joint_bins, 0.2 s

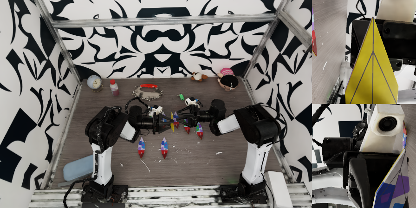R joints 18 116 44 67 -73 88, 326 -35 148, 0 100 0, -3 0 -100, 64. L joints -23 115 39 72 66 -93, 296 8 126, 1 -100 -6, 13 -6 99, 32. Camera -148 70 882, 60 1 -80, 1 -100 -1

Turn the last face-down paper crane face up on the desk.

128 128 128 128 128 128 172 128 129 129 129 129 128 74
